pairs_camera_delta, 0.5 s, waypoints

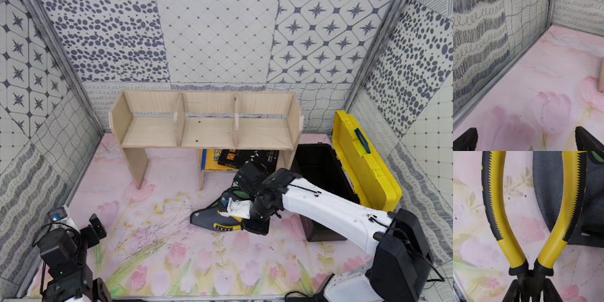R 73 225 715, -18 61 77, 22 -74 64, 19. L -449 223 714, -45 -34 83, 87 -35 33, 88. Camera 799, 1 -68 -73

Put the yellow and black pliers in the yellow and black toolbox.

R: position x=+100 y=-39 z=-38 rotation rx=+0.8 ry=+26.2 rz=+22.1 grip=-19 | L: position x=+0 y=+0 z=+0 rotation rx=+0.0 ry=-0.4 rz=-0.5
